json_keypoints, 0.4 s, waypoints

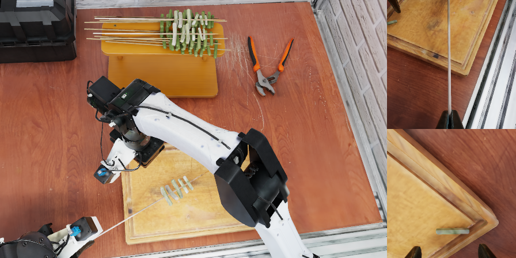R 294 26 58, 0 -1 -100, 65 76 -1, 52. L 89 123 105, 35 -62 -71, -87 -49 0, 1. Camera -4 -5 872, 40 -11 -91, -5 -99 10
{"right": {"points": [294.9, 27.8, 177.8, 270.9, -0.8, 58.2, 317.7, 53.8, 57.4]}, "left": {"points": [47.2, 197.2, 190.1, 80.1, 118.2, 105.3, 98.2, 128.5, 105.3]}}

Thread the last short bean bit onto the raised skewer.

{"right": {"points": [297.8, 30.5, 157.5, 273.1, 1.4, 38.1, 320.5, 56.6, 37.0]}, "left": {"points": [47.3, 197.0, 190.3, 80.6, 118.2, 105.5, 97.9, 128.1, 105.5]}}
